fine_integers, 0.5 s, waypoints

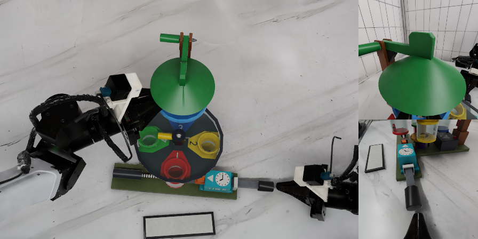R 198 -218 26, 26 87 -41, 96 -28 1, 0. L 319 35 213, 42 -91 0, -91 -42 -1, 15. Camera -10 16 853, 41 -1 -91, -1 -100 1
19812,-21830,2591,-17619,-13243,-11467,0,31930,3518,21282,15194,-9795,15237,1461

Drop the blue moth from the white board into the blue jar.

19812,-21826,2596,-17619,-13241,-11468,0,31930,3518,21307,15185,-9789,15243,2961
